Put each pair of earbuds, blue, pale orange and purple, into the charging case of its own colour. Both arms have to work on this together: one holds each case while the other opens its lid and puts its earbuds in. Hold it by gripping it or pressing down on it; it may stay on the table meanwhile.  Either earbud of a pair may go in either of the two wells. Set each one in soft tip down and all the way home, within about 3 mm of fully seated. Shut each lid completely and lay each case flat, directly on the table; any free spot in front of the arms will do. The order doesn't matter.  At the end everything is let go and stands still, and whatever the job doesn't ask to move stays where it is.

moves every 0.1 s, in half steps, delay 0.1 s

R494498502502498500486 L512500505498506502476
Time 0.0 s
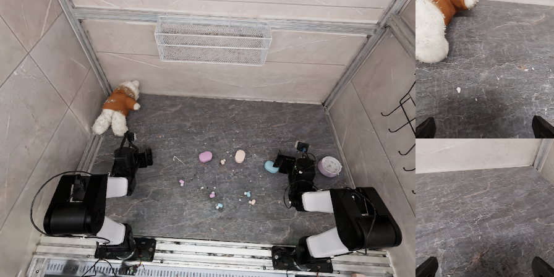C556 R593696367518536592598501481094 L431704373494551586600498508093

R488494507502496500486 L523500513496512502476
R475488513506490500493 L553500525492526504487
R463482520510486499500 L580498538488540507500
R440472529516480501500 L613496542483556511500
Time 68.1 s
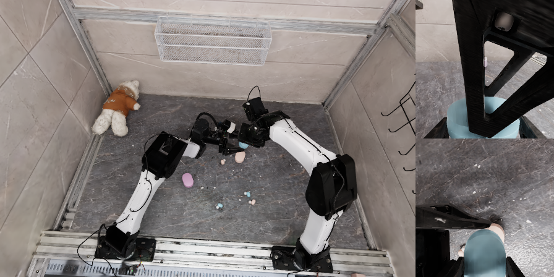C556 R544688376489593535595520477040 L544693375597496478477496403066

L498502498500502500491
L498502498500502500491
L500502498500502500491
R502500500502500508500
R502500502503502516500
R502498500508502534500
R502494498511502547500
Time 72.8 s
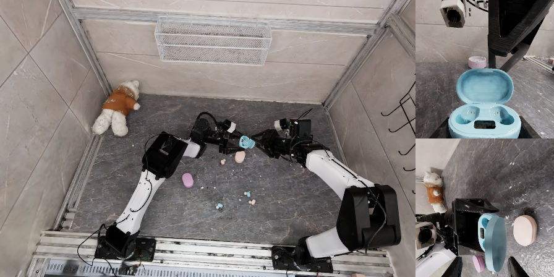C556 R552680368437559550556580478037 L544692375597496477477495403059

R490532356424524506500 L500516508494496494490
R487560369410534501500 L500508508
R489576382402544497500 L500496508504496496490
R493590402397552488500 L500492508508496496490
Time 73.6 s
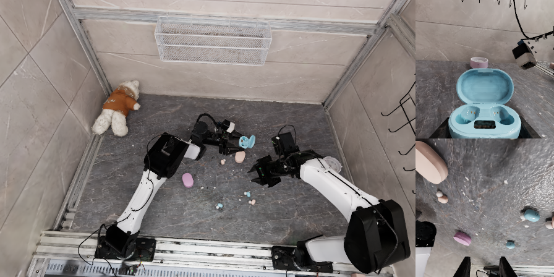C556 R547694337451586512537533413029 L544694376598493479479491403059

R517560439440548467500 L500506500
R518558457458534474500 L500508498
R516552469473522481500 L500508498
R515540477481512487500 L500508498
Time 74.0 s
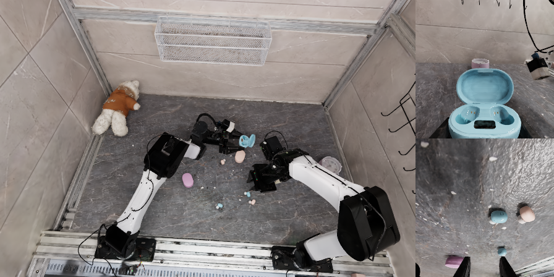C556 R547701331461592500521509403029 L544693376598493480479493402059

R513528481487508491500 L500508498
R509518485490504493500 L500506498
R507516484490502495500 L500506498
R507516482490502495500 L500506498
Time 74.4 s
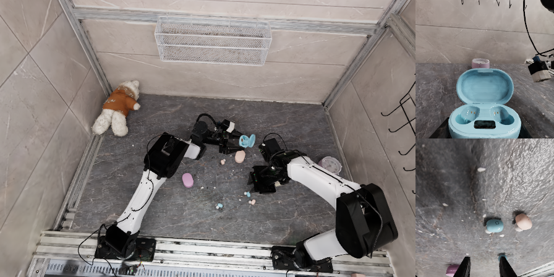C556 R548704330464593499517505402029 L544693376598493480479494402059

R507516482490502495500 L500506498
R507514484490500495500
R505510488492500496500
R503504490494500496500
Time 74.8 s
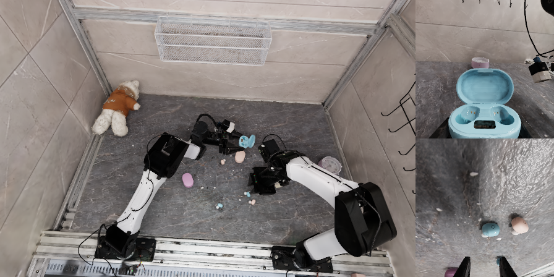C556 R548706329465594496516502401029 L544694376598493480479493402059

R502500494
hold
hold
hold
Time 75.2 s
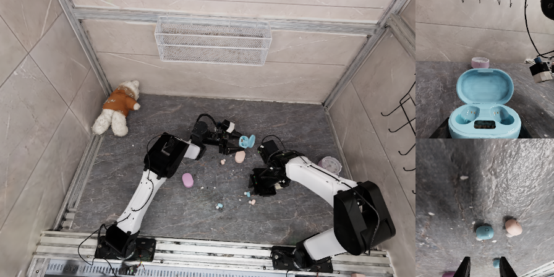C556 R549707328466594494516500401029 L544694376598493480479492402059

hold
R500498504
R500498504
R498498504
R498498504
R498498504
R498496504
R498496504
R500498502
hold
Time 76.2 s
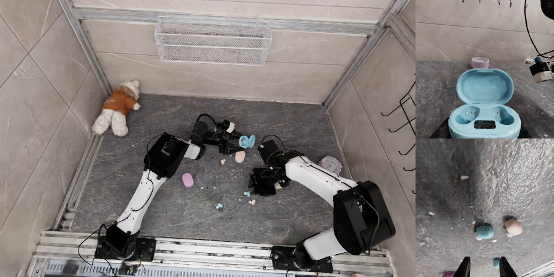C556 R549706328466594494516500401029 L544694376598493480479492402059

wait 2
R500508500
R500516498500498500500
R500530498
R500544496
R502548494
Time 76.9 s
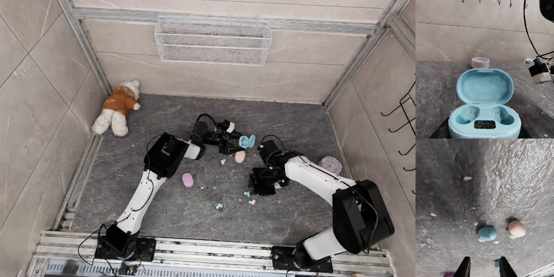C556 R549708328466594494516500401029 L544694376598493480479492402059

R500544496
R498532500
R498526500
R500520498
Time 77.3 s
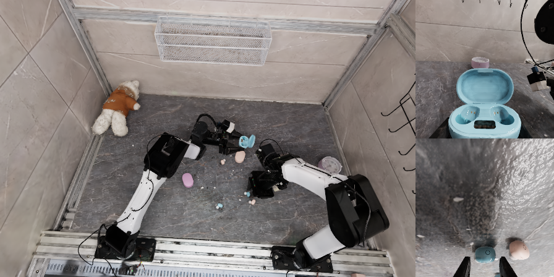C556 R549713328467594494516499401029 L544694376598493480479492402059

R500516496
R502512496
R502510494
R502510492
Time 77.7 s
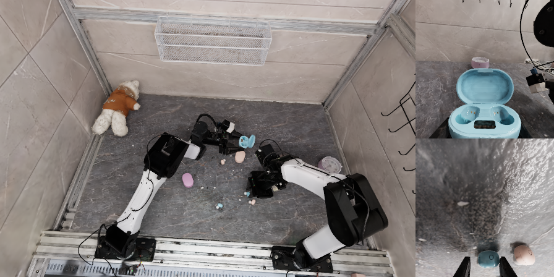C556 R549714329466594495516500401029 L544694376598493480479492402059

R502510492
R502508492
R500506496
hold
